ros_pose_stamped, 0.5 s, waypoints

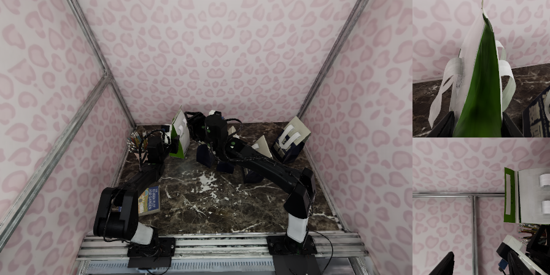R 407 133 387, 78 62 -10, -5 -10 -99, 53. L 461 226 213, 93 -26 -25, -27 -96 3, 47. Camera -110 57 893, 64 0 -77, -1 -100 -1
right_pose: {position: {x: 0.4066, y: 0.1335, z: 0.3875}, orientation: {x: -0.676, y: 0.307, z: -0.304, w: 0.596}}
right_gripper: {position: 0.0531}
left_pose: {position: {x: 0.4607, y: 0.2262, z: 0.2132}, orientation: {x: 0.784, y: -0.098, z: 0.606, w: 0.092}}
left_gripper: {position: 0.0474}

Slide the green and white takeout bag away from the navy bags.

right_pose: {position: {x: 0.3935, y: 0.0991, z: 0.3684}, orientation: {x: -0.667, y: 0.322, z: -0.320, w: 0.591}}
right_gripper: {position: 0.0536}
left_pose: {position: {x: 0.4911, y: 0.2331, z: 0.1889}, orientation: {x: 0.767, y: -0.108, z: 0.626, w: 0.091}}
left_gripper: {position: 0.0369}
